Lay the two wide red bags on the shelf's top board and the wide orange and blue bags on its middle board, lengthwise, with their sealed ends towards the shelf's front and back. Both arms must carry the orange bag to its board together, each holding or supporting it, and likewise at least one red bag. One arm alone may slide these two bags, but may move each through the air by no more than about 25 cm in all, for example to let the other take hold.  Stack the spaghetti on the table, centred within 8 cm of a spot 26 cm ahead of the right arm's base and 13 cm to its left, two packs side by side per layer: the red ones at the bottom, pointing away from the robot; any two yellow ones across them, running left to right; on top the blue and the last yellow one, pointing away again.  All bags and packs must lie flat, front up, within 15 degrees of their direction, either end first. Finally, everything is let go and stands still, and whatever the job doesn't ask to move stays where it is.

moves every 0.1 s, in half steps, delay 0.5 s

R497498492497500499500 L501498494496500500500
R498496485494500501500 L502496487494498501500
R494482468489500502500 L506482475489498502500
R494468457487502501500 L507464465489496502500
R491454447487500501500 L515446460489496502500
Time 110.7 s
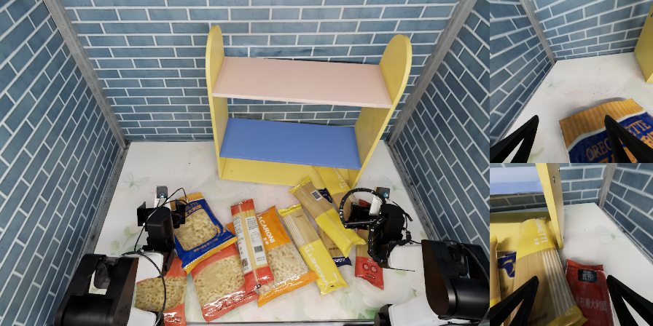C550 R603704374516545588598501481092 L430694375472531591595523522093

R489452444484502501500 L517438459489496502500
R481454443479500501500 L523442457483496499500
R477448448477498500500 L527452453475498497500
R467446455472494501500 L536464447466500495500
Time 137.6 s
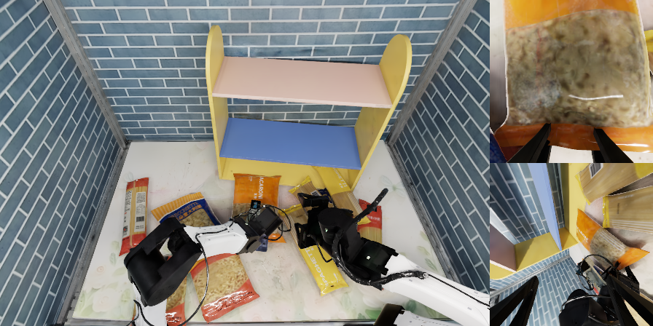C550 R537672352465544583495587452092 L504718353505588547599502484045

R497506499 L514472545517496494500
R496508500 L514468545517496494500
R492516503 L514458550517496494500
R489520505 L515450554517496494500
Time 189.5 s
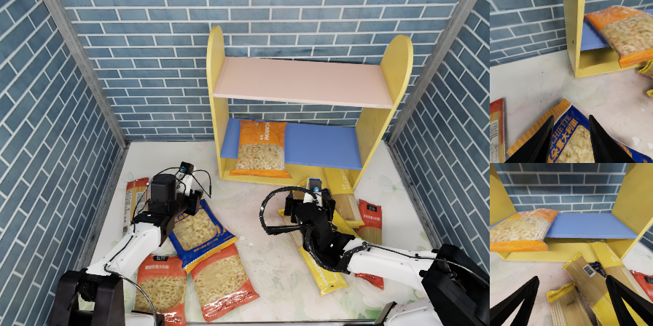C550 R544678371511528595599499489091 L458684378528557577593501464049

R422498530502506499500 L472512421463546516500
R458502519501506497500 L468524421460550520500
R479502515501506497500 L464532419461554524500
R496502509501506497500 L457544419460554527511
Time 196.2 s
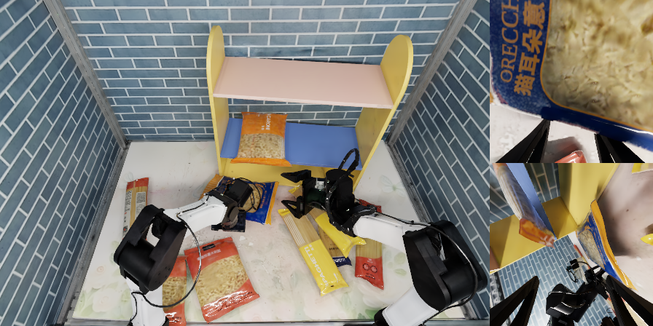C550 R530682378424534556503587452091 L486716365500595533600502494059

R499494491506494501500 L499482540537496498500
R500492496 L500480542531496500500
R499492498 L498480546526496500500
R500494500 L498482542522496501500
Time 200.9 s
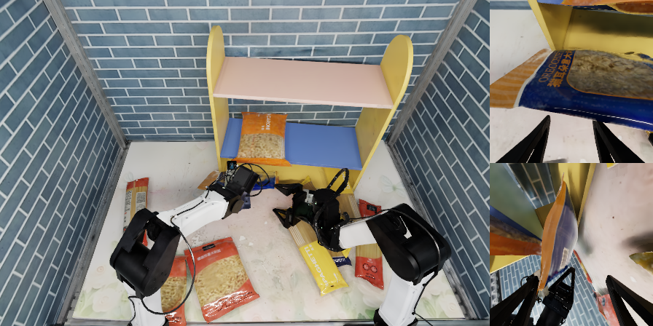C550 R525696379428528564497590457091 L489698381495578562600502505059

L508506495
L508506495
L507506496
L505504497
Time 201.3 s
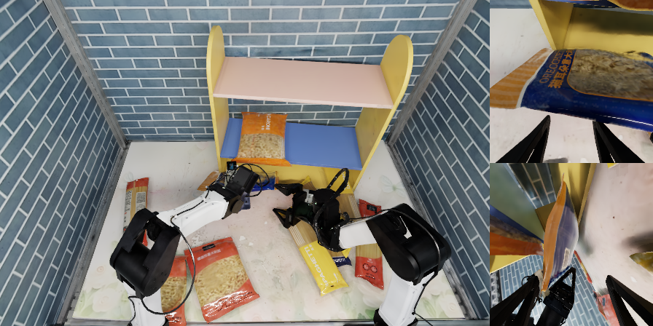C550 R525696379428528564497590457091 L488698381495579561600502505059

L503504498
L502504499
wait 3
R494504506504498495500
R487506513508496490500
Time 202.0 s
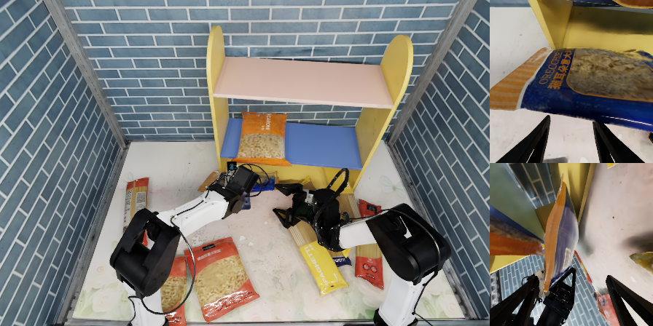C550 R525696379428528564497590457091 L489699381496579561600502505059

R469510529509496488500
R451504549513498487500
R437502562513498490500
R429510560509496492500
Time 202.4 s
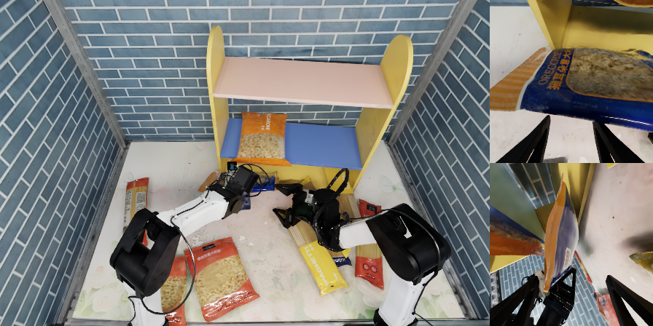C550 R525697379428528564497590457091 L489699380496579561600502505059

R431508548507494496500 L498504497
R437508535505492497500 L497506495
R447496517504490500500 L497506495
R450486507504488500500 L495506496
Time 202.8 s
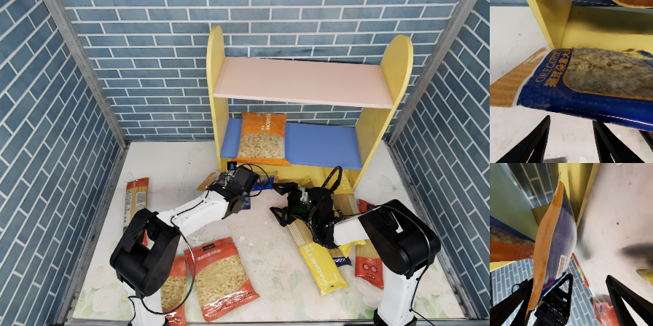C550 R521699383430529565501592460091 L489699381496579561600501504059

R452482499504486500460 L495506496
R454482498504486500460 L495506496
R455490488502484499460 L495506496
R457504480498482497460 L496504498
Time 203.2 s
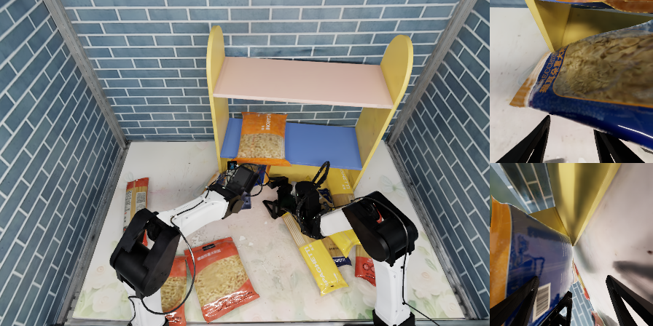C550 R516703392432530567503592461091 L489698381497579561600501504059

R457504477498482497460 L499504498
R457504477499482498477 L501500502
R457502477499482498495 L504496507
R457492480501482502500 L504496507
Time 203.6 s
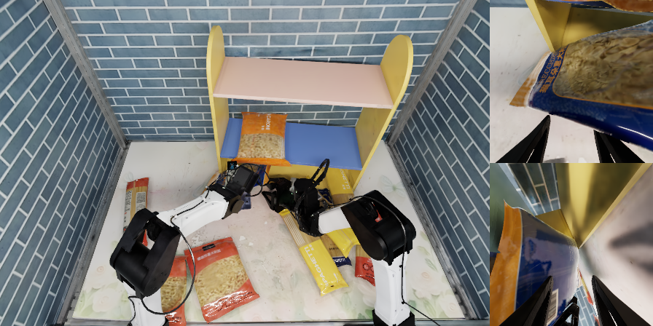C550 R516701395434528570501593464047 L489699381497579561600501504059

R458480481505482504500 L504496507
R458466486509482506500 L504496507
R461460491510484508500 L504496507
R461460491510486508500 L503496505
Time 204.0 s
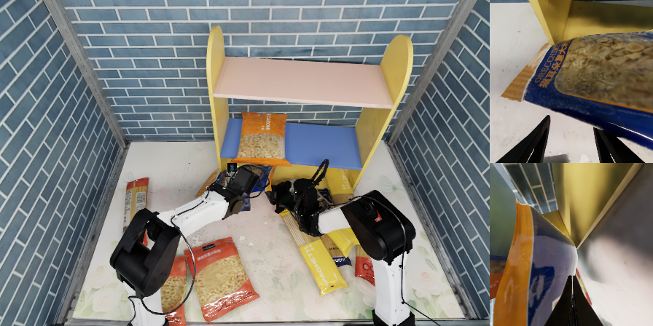C550 R516703394434531569503592462000 L489700379495580559600503504059

R465460493509486511500 L502498503
R466456495509486511500
R470456497510488513500
R471456499510488513500
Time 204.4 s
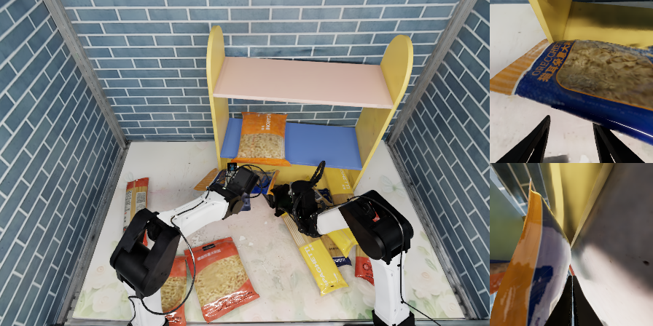C550 R515706393434535567507591459000 L489699380495580560600503504059

R474456500510490513500
R475456501511492510500
R476456503511492510500
R477456505511492510500
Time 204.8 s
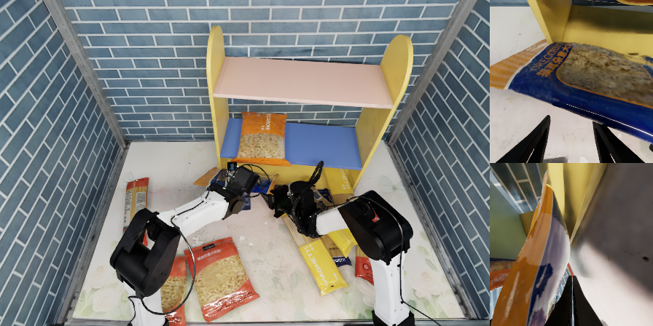C550 R514707392434536566508591459000 L489699380496579561600502504059

R477456505511492510500
R477456505511492510500
R482454502511494510500
R486454500511494510500
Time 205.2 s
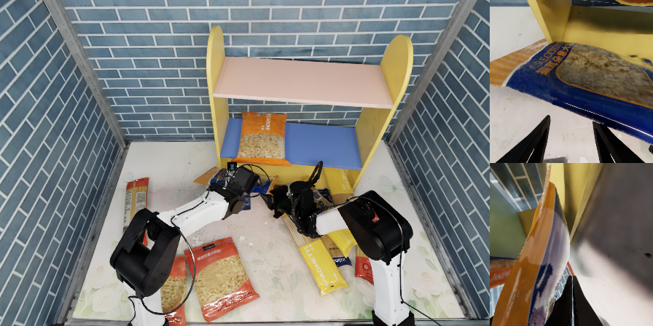C550 R514707391432536564508590458000 L489699380496579561600502505059

R493450493514492510500
R501446483514492510500
R511444472512492511500
R523442465511494510500
R539438471511500507500
R555446478509506504500
R564454482506510501500
R571458482504512500500
R571466489503514498540
R571478496502516496540
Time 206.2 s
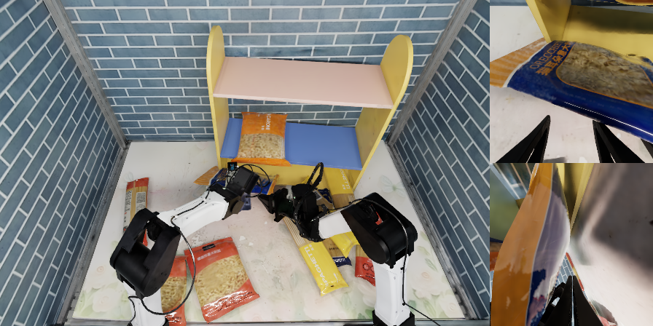C550 R512704385426532559508591460000 L489699380497579561600501504059

R559494504500516496540
R552502508499516494540
R547510511497516492540 L496502498
R545510512496516493526 L496502498
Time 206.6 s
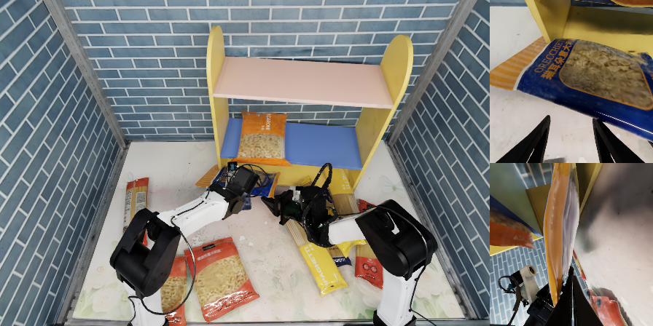C550 R515696378423528558506593463007 L490699380497579561600501504059

R545510512496516493510 L496502498
R545512512496516493500 L496502498
R538512512497514495500 L496502498
R524512509497510495500 L498502497
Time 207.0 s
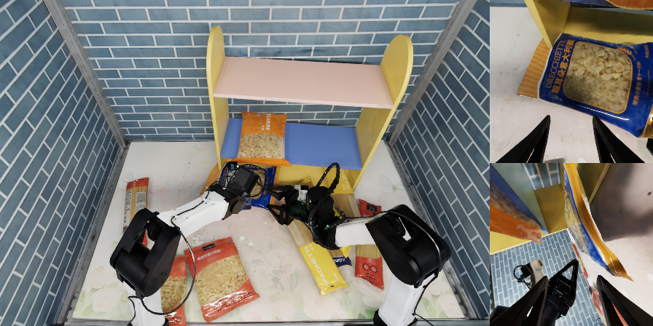C550 R518693377423526558505593465074 L490699381497579561600501504059

R512510504498506497500 L498502497
R507506503
hold
hold
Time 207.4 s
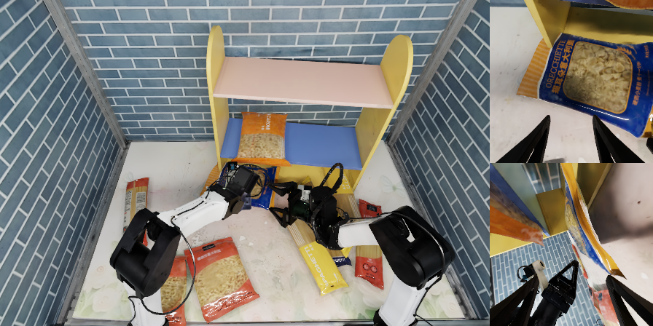C550 R521692377425527560505593464091 L490699381497579561600501504059

hold
hold
hold
L498496513504504500460
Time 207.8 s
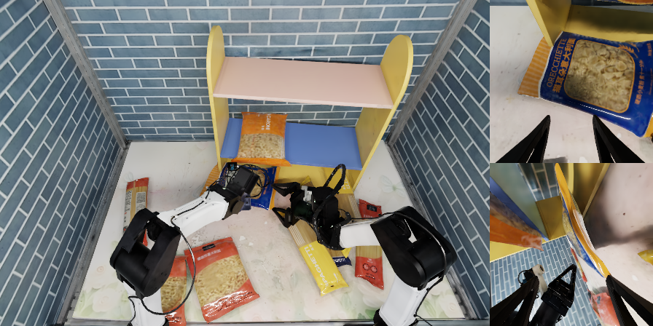C550 R523694378427529562505593463091 L489699380496579561600501504059

L498494523508508497460
L491488543517518497465
L484484562526524496486
R498498501502500499500 L471492567527526495495
R498498501503502498500 L470494566526526493500
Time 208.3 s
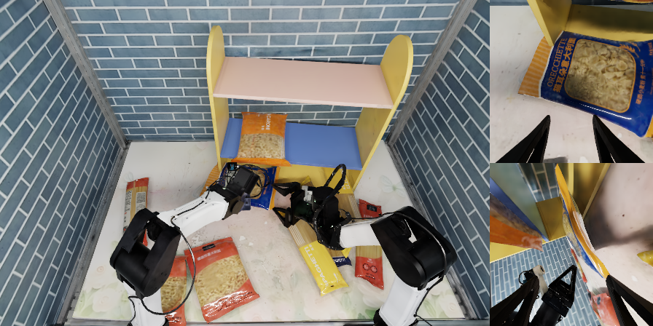C550 R523694378428529563505593463091 L489699380496579561600502504050

R501500502511504491500 L476500557524522492500
R502500503517508482500 L484510546521518492500
R503500505526510474500 L498530527515514493500
R499496506535512469500 L505548516507512496500
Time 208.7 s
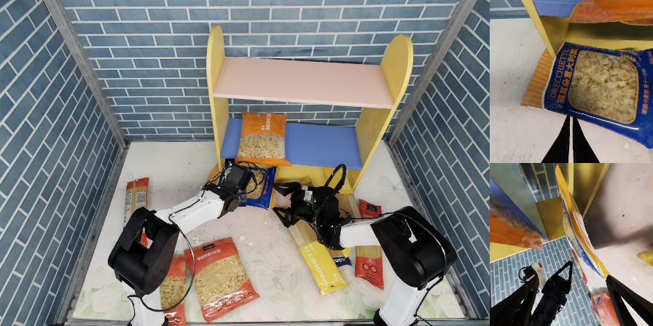C550 R523694378428529563505593463091 L486699386498576565600503500003

R493498500537510468500 L510554508502510496500
R489498497535508469500 L510550505502510496500
R488498496527506476500 L507542503504508495500
R488502496520504483500 L507540503504506495500
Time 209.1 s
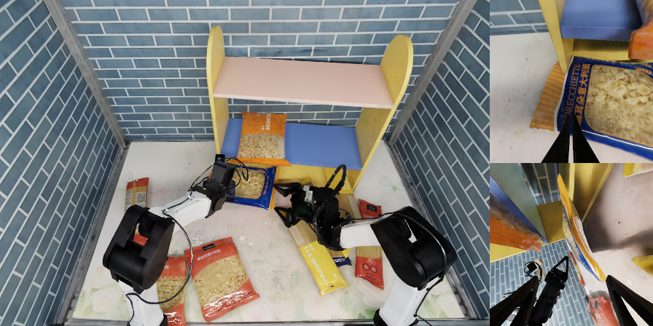C550 R525695379431530566509594466091 L479700394502569572600502495003

R492502498513504487500 L503550498498506497500
R494504499507502493500 L502560492494506499500
R494504499504502495500 L500564486491506501500
R493504500 L500566481489508502500
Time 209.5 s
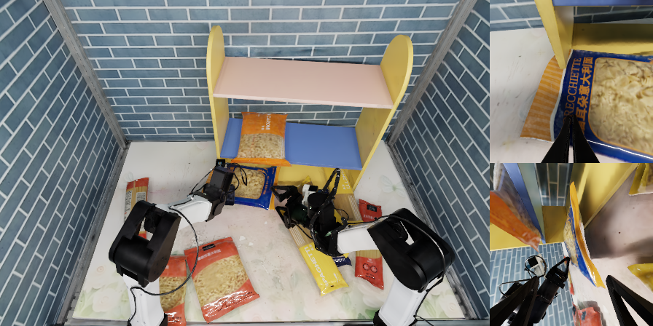C550 R524695378438530572523595480091 L479706395504569573600502493003

R492504498 L498566478485508502500
R491504496 L499564475483508503500
R491504496 L498564473483508503500
R494504499 L496564474483506503500
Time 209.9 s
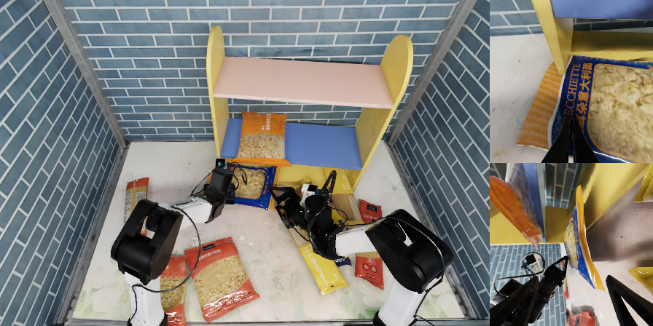C550 R524695378441529575528595485091 L479706397505565576600500493003

R498506501 L496564474483506503500
R501508502 L498564473483508503500
R500508500 L498564473483508503500
R500506500 L498564473483508503500
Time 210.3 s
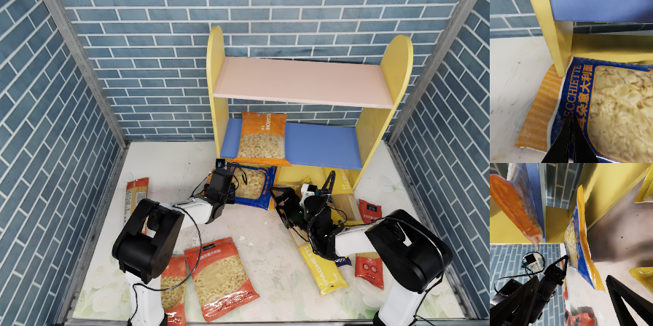C550 R523695378441529576529595486091 L479707398505563577600500493003

L498564473483508503500
L498564473483508503500
L495564473483506503500
R501506502497502502500 L496564474483506503500
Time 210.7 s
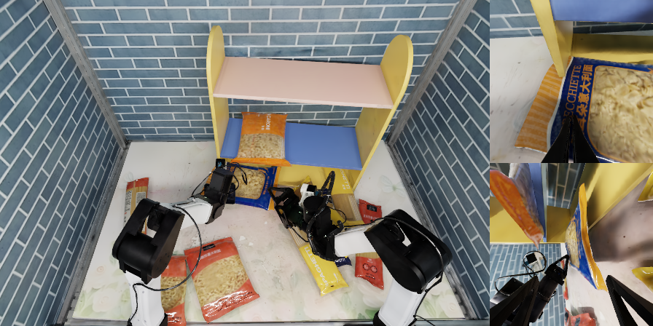C550 R523695377441529576529595487091 L480707398505563577600500493003

R501510502494506501500 L498564473483506503500
R499516503486512504500 L498564473483508503500
R498518504480518505500 L498564473483508503500
R492518505478518506500 L498564473483508503500
R488512507479518508500 L498564473483508503500
R486504511484516508500 L498564473483508503500
R487502510487512506500 L496564472482508504500
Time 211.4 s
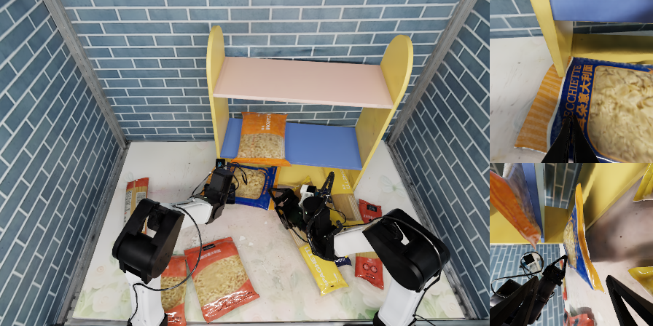C550 R523696378442530576529595485091 L480707398505563577600500493003

R489506516490508504500 L496564472482506504500
R488510522492506503500 L496564472482506504500
R483514529494504501500 L496564472482508504500
R481512533495504503500 L498564473482508502500
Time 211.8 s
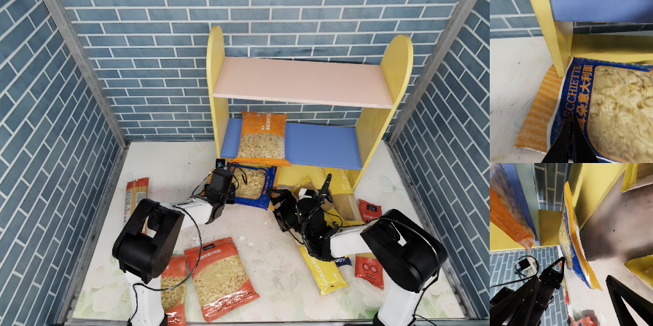C550 R521698377447534577526594476091 L480707398505563578600500493003

R478510537 L498564473482508502500
R477510538 L496564472482508504500
R477508538 L495564473482506504500
R479508539 L496564472482506504500
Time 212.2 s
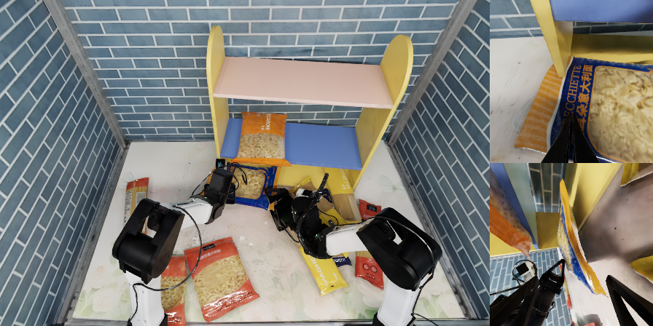C550 R519700379449536578524593473091 L480707398505563578600500493003

R482506535 L496564472483506503500
R483506534 L498564473482508504500
R486504530 L498564473480508503500
R487504529 L498564473480508503500
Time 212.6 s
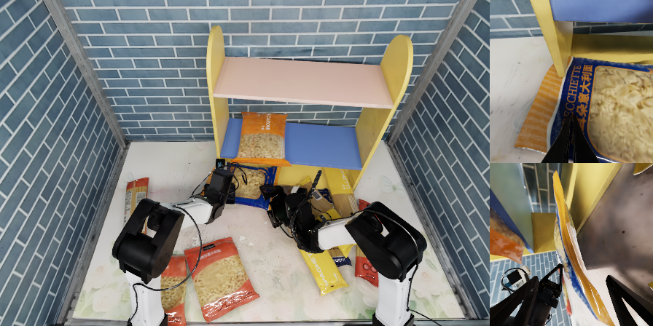C550 R516703384449537578524593472091 L480707398505563578600500493003

R491502524 L498564473482508504500
R494502520 L495564473482506504500
R496494517 L496564472482506504500
R497492514 L496564472482506504500
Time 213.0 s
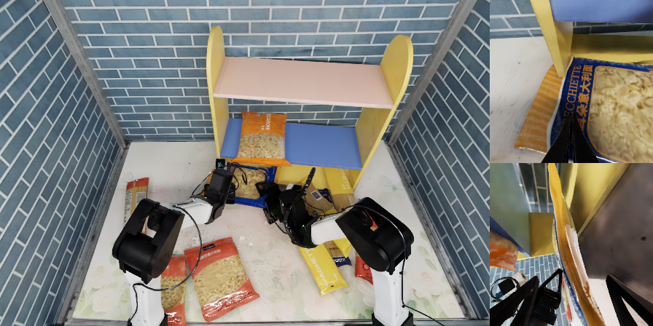C550 R513705388449536578523593472091 L480707398505563578600500493003

R497490511 L498564473480508503500
R498490513 L498564473480508503500
R498490513 L498564473482508504500
R497490511 L496564472482506504500
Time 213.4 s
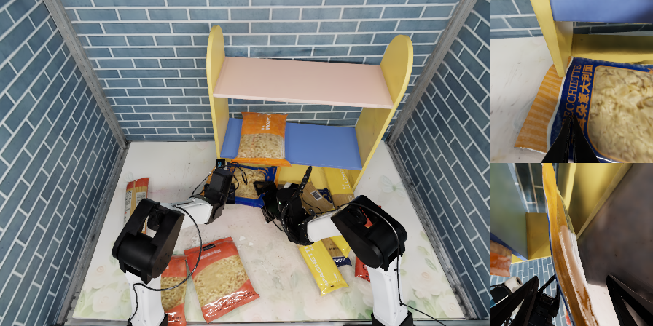C550 R511707391449537578524593471091 L480707398505563578600500493003

R496490509 L496564472482506504500
R497490507 L496564472482508504500
R497488507 L498564473480508503500
R496488505 L498564473480508503500
R495488503 L496564472482506504500
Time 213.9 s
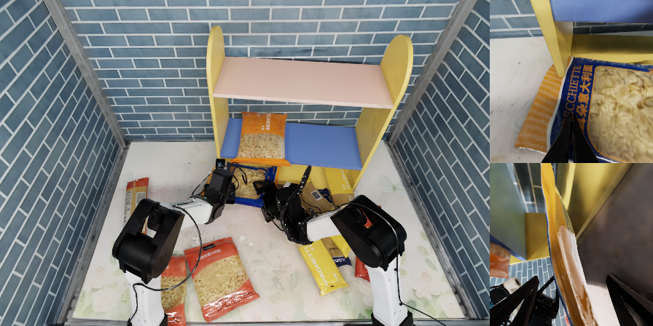C550 R511707391450538578524592471091 L480707398505563578600500493003

R497488502 L496564472482506504500
R497490502 L496564472482506504500
R498490504 L498564473480508503500
R498490504 L496564472480508503500
